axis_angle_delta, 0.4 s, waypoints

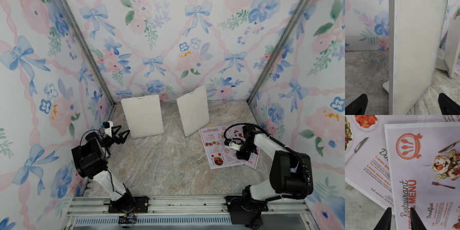R 245 -336 43, 3 0 -100, 83 -55 2, 24. L 394 384 131, 78 -62 -8, -58 -77 28, 92. Camera -116 64 885, 64 1 -77, -1 -100 -2

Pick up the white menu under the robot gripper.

right position: -0.7 0.2 0.1; rotation: -0.12 0.85 0.52 2.9; gripper: 2.4
left position: 0.0 0.0 -0.2; rotation: -0.65 0.30 -0.70 2.1
